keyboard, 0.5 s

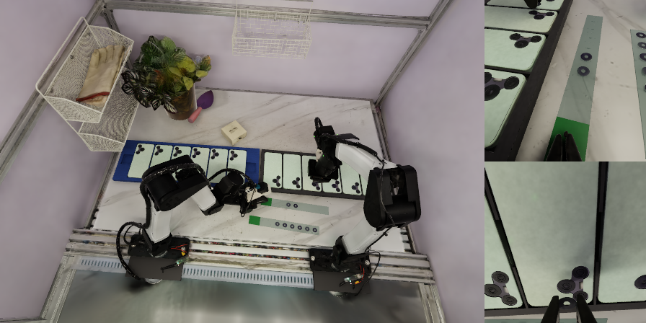R 302 871 417, 0 100 0, 99 0 -15, 13. L 105 906 347, 87 48 10, 10 1 -99, 2. Camera 919, 2 87 49, 100 -2 0

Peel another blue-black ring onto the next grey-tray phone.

R> a1 f11 s1 x7
